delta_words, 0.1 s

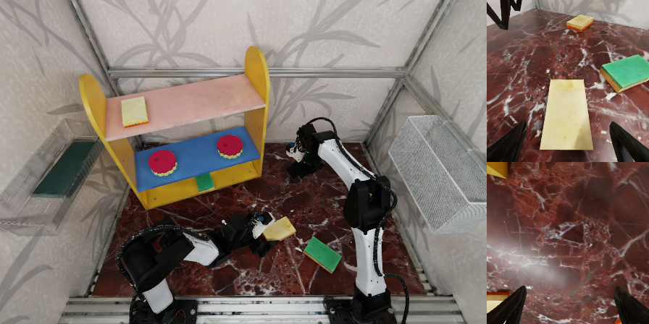R 235 778 580, -6 98 17, 85 -4 52, 93. L 91 816 359, 79 45 42, 47 -1 -88, 93. Camera 879, 0 77 64, 100 0 0

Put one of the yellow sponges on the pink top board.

R right 0 tipaway 0 open 1 L left 1 down 5 away 1 tipaway 0 open 1
